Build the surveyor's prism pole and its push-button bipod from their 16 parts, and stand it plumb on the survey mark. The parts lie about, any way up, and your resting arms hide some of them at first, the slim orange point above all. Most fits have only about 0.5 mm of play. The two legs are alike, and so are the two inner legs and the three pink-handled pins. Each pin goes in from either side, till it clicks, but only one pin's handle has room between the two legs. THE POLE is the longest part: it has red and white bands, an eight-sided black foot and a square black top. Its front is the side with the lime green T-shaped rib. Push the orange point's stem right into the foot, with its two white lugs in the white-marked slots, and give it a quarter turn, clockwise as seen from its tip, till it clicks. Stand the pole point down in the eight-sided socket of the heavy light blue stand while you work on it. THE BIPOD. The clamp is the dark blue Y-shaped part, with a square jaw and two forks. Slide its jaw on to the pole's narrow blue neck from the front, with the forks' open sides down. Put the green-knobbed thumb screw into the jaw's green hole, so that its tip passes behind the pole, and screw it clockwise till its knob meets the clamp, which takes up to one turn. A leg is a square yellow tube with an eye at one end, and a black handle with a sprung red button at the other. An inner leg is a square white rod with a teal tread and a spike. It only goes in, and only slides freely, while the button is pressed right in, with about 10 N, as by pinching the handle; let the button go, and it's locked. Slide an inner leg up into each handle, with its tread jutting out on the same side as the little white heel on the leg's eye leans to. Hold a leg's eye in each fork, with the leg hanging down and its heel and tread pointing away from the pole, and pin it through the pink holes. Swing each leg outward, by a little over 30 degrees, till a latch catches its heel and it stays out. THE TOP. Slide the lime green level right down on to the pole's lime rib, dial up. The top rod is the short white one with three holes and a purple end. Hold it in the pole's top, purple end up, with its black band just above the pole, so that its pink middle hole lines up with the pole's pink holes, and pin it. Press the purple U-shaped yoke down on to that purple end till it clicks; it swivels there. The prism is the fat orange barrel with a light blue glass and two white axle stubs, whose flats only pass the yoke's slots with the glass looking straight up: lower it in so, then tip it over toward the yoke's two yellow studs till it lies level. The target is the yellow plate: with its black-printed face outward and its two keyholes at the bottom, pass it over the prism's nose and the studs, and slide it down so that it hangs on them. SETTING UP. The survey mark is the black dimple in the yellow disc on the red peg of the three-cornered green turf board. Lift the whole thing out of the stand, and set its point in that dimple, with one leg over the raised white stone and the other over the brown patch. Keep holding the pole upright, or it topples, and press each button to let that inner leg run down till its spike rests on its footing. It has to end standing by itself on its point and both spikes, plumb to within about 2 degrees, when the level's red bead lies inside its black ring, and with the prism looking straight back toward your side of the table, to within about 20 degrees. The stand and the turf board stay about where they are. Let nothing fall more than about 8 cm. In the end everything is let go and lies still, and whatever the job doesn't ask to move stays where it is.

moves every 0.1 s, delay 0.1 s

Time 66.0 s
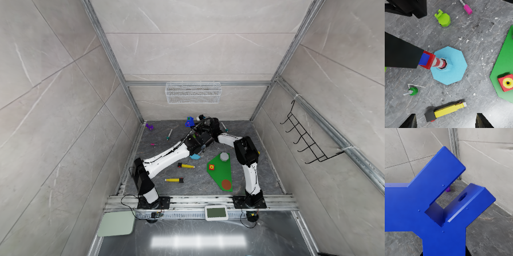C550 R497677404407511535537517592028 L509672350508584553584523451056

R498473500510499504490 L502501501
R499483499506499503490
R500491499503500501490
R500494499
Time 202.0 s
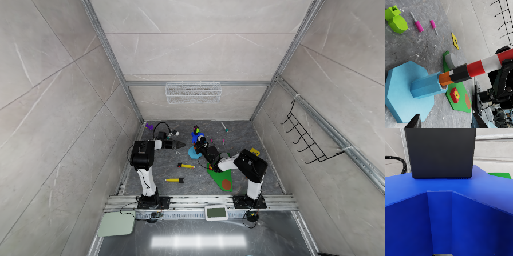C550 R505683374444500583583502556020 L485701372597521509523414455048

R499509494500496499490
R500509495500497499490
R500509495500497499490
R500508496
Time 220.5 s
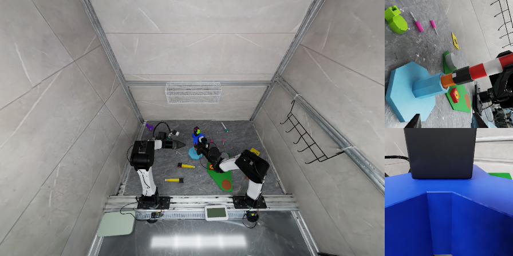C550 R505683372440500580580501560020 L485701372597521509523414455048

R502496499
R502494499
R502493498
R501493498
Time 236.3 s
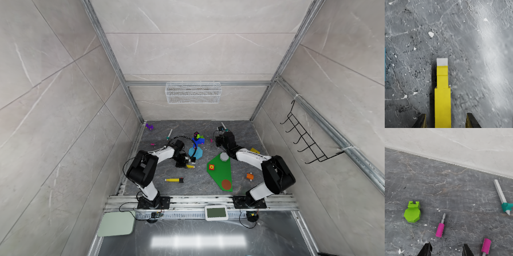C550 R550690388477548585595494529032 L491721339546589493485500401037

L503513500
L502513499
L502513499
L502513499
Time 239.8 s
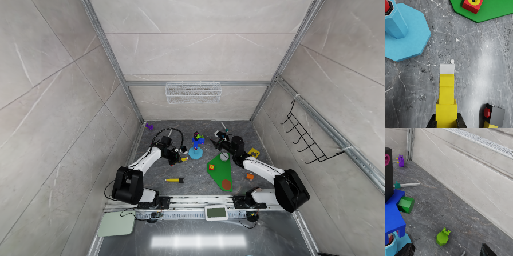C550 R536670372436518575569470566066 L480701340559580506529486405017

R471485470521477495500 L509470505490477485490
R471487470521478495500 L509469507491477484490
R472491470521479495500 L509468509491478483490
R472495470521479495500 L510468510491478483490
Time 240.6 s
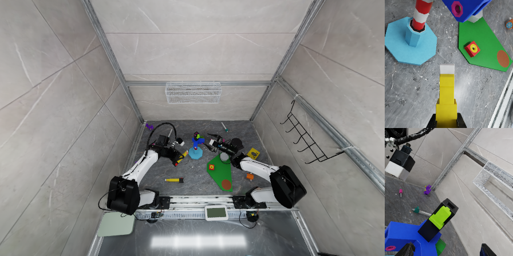C550 R519660360412497547538437568066 L484689343571568518560454435017

R475493471522482497500 L509463511491481480490
R476491472523482498500 L509463511490483480490
R476488473524483499500 L509462511490483480490
R475486473525483500500 L509462512490484479490
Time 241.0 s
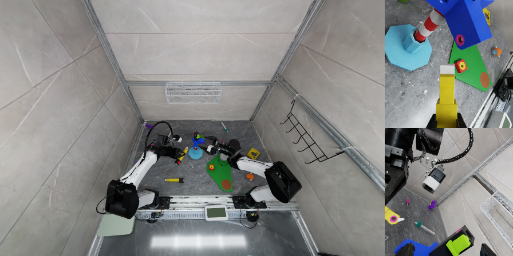C550 R512659353405491530526424559066 L486683345576561523563437455017

R476487473525483500500 L508460512490485479490
R476488473524484500500 L508458512490486479490
R477489474524485501500 L508458511490487479490
R478491475523485501500 L509456511490488478490
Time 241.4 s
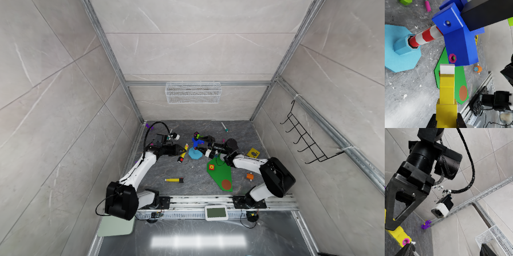C550 R505654347402485512519412543066 L488677347581553526558422478017

R479493476522486501500 L508454511491489478490
R484496480517489500500 L508453511490490478490
R487498483514491500500 L508452511490490478490
R492501488508494499500 L508451511490492478490
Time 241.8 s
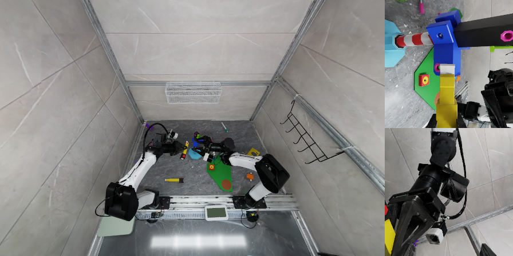C550 R501651342402482498517406528066 L490672350585545528548412497017

R494504492504497499500 L507451511492493479490
R496506494 L506455509496495482490
R496506495 L505457508498496485490
R496507496 L504459508500498487490
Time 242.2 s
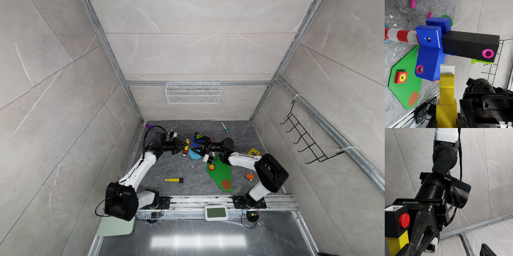C550 R500650340402481494518404522066 L492667352588537530533407516017

R496507497498499498500 L504461507501499488490
R497507497498499498500 L504461507502499489490
R498507499498499498500 L503466506503499491490
R499507501497500498500 L503468506503500491490
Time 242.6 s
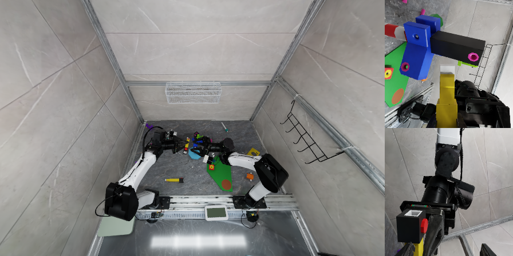C550 R499650339402481493517404522066 L493662353590532530524406526017

R499507501497500498500 L503468506503500491490
R499505500 L502470505505500492490
R500504500 L502471504507501494490
R500503500 L501473504508501495490
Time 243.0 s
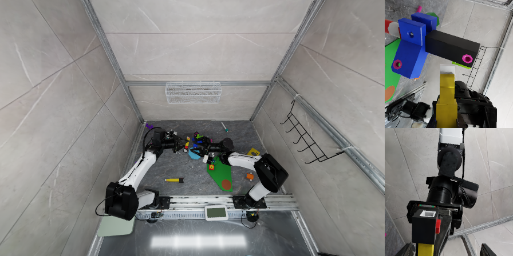C550 R499651339402482493516404523066 L494660353591529530519407531017

R500502500 L501475503509502496490
L501475503509502496490
L501475503510501497490
L500478503509501497490
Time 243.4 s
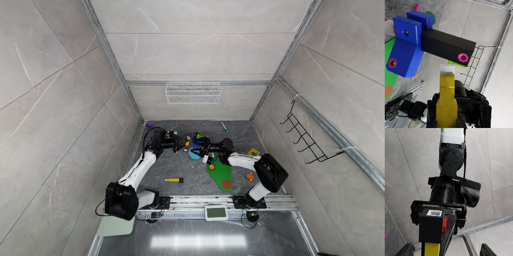C550 R499651339402482493516404524066 L494659354591527530518406530017

L499485502506500498490
L499492500503500499490
L499496499
L500497499
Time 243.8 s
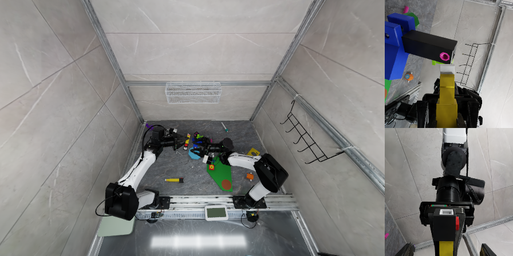C550 R499651339402482493516404524066 L494655355592524531516404524017

L500498499
hold
hold
hold
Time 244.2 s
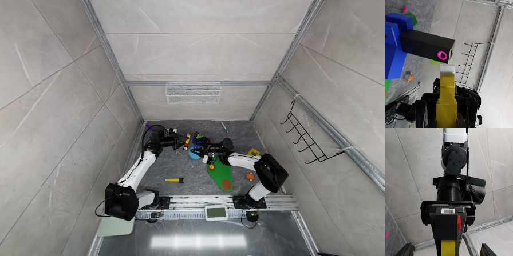C550 R499651339402482493516404524066 L494654354592523531516404524017

hold
hold
R497499500
R494499500
R489498500
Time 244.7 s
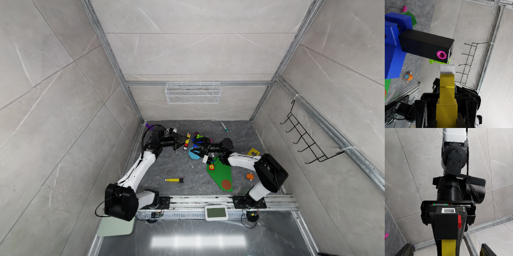C550 R498651339402482493516404524066 L494654354592523531516404524017

R486496501
R484493502
R484488503
R488488504503501501500
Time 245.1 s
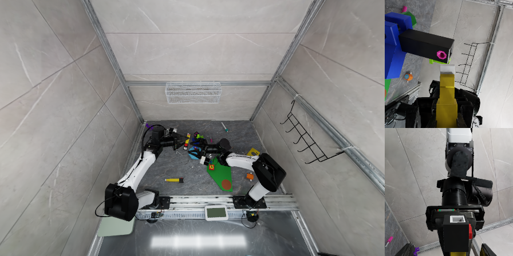C550 R494652338402483493514405527066 L494654354592523531516404524017

R490490504503501501500
R491491504503500501500
R490490503503500502500
R490490503503500502500
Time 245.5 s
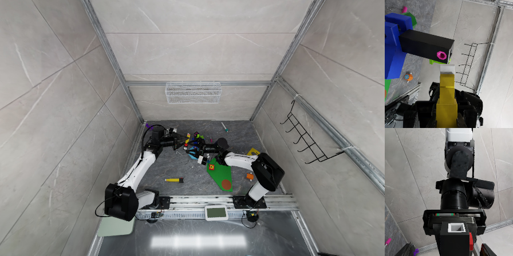C550 R491652338402484493514405527066 L494654355592523532516404524017

R491489502503500502500
R491488502504500502500
R493489502504501502500
R496490502504501502500
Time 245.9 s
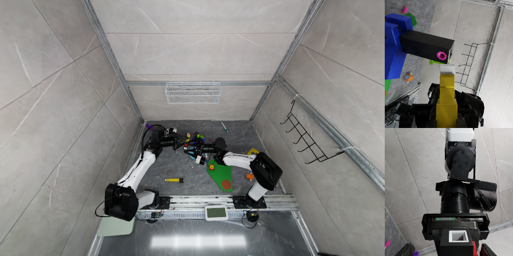C550 R489652338402484493514405527067 L494654355592523532516404524017

R498491503503501502500
R499491503503500502500
R499491503503500502500
R499490502503500502500
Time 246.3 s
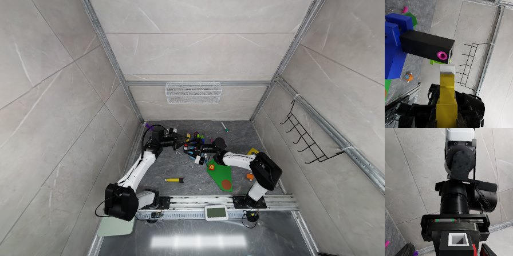C550 R488652338402484493514405527067 L494654355592524532516404524017

R499491502503500502500
R500494501
R500497501
hold
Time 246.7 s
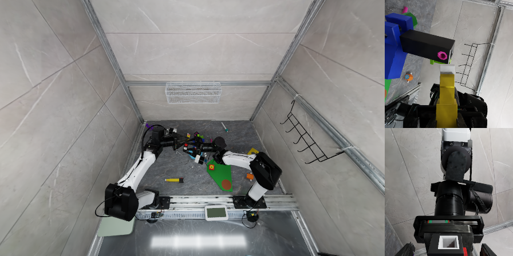C550 R488650339402482493515404525067 L494654354592524532516404524017

hold
R500499499501500500460
R500499499500500500460
R501499499500500500460
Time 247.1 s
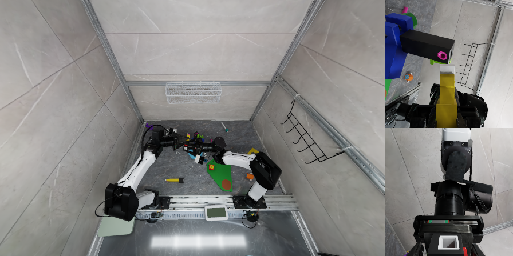C550 R488649339402482493516404524030 L494654354592524532516404524017

R501501499500500499470
R501500499500500500474
R501500499500500500474
R501500499500500500474
